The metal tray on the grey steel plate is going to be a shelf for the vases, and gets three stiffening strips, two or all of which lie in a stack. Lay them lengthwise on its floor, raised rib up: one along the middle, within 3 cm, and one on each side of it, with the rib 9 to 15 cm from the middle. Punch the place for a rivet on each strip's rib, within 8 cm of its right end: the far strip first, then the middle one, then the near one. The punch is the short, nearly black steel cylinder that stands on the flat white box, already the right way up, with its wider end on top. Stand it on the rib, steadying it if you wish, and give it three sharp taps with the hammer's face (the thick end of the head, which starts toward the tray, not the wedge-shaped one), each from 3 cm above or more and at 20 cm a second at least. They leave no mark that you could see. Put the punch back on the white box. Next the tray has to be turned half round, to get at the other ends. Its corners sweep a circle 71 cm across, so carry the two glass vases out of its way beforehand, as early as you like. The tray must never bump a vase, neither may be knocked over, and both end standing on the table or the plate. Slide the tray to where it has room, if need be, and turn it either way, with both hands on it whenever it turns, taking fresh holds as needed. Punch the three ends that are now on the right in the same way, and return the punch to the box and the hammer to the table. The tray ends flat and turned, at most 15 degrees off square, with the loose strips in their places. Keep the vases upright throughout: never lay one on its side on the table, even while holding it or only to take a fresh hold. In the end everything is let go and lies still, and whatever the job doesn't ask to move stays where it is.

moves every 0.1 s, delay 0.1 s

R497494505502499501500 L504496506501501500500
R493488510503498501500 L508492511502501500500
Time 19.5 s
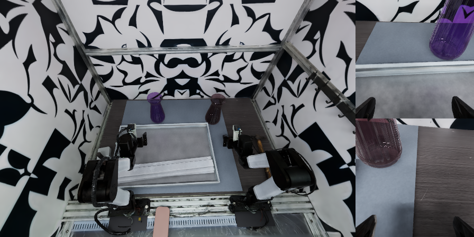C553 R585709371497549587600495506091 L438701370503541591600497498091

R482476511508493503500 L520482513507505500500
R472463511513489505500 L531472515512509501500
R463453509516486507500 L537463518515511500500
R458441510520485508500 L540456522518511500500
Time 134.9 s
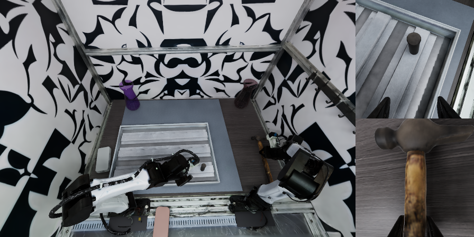C553 R628711344486590542598518493026 L514695309556578529544501410056

R505472505
R502485502
R504488504
R507486507503500498490
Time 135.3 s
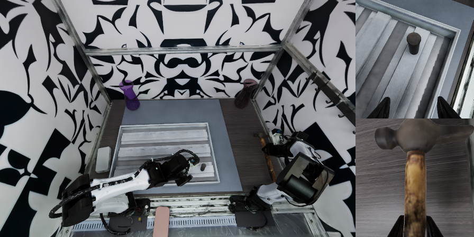C553 R627705344486590542598518493026 L514695309556578529544501410056

R508486509503500497490
R508485509504500496490
R508487509504500496490
R505492506503500497490
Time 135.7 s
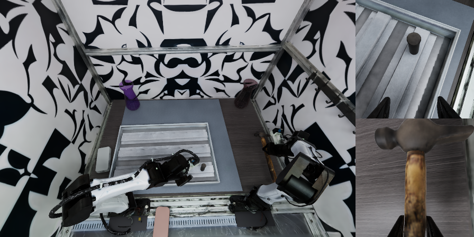C553 R628704344487590542598518493026 L514695309556578529544501410056

R503495504
R502496503
R502497503
R502497503
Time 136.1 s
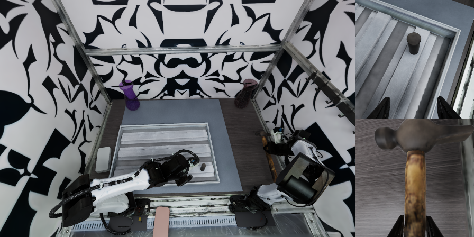C553 R629703345488589543598517493026 L514695309556578529544501410056

R502498502
R501499502
hold
hold
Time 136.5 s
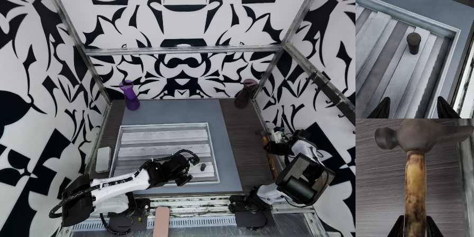C553 R629702345489589544598516493025 L514695309556578529544501410056

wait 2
R496499499500497498490
R491498499500493496490
R479495499502483490490
R467494498504473486490
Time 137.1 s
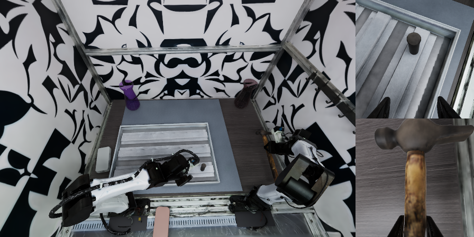C553 R629700346491589545599512496025 L514695309556578529544501410056

R456492496508466484490
R452492494510463484490
R452485495514463485490
R451478498518462486490
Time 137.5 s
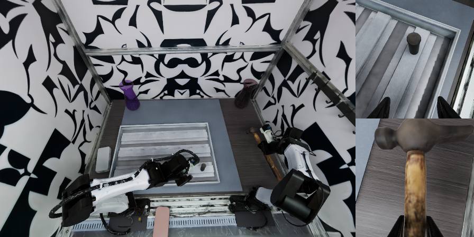C553 R618695346491586550597496524025 L514695309556578529544501410056

R449469499522462489490
R447464498524462492490
R446461497525462494490
R446461496525462495490
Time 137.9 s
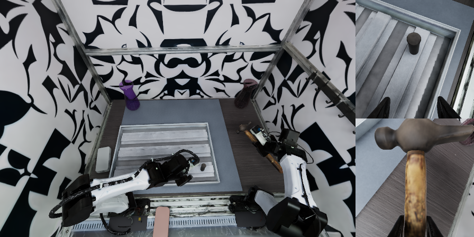C553 R603681346483573566578469555025 L514695309556578529544501410056

R446465494526462495490
R447467494527462494490
R448473494529462494490
R450478496531462493490
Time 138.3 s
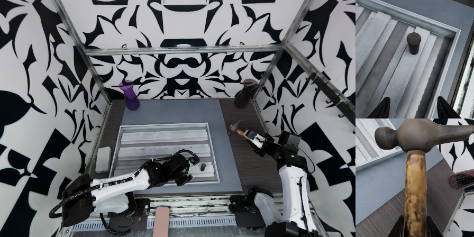C553 R588669343465557574552447566025 L514695309556578529544501410056

R453487497533463493490
R454492498535463492490
R456498498536463492490
R457501498537463492490
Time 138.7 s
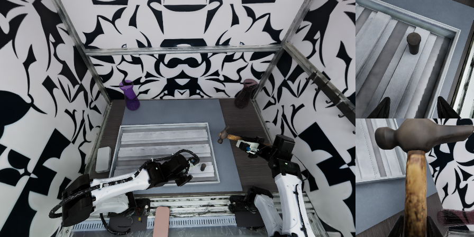C553 R577667341446543572529429564025 L514695309556578529544501410056

R460505498537465493490
R462507497536466494490
R464508497534467496490
R467508497532469497490
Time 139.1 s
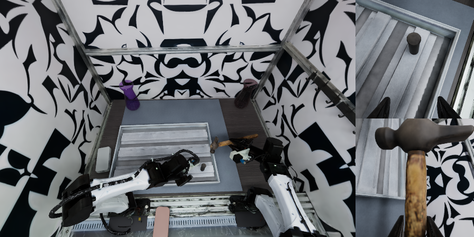C553 R564672339424527559502410544025 L514695309556578529544501410056

R469506495531470499490
R471504493529471501490
R473499492527473503490
R476497490523475505490
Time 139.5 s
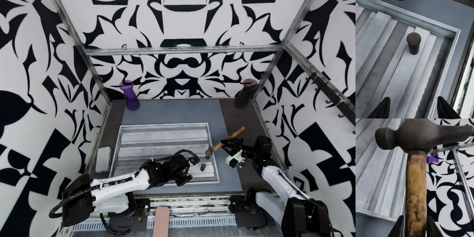C553 R555678340411518542492404526025 L514695309556578529544501410056

R480495489519480505490
R484495488516483505490
R488496488512487504490
R492499490507490504490
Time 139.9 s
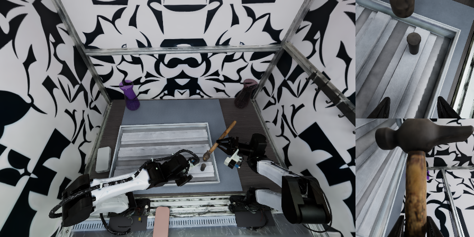C553 R549677340405509528493401508025 L514695309556578529544501410056

R495502491504493503490
R497505492501495502490
R498507492499497501490
R498508492498497500490
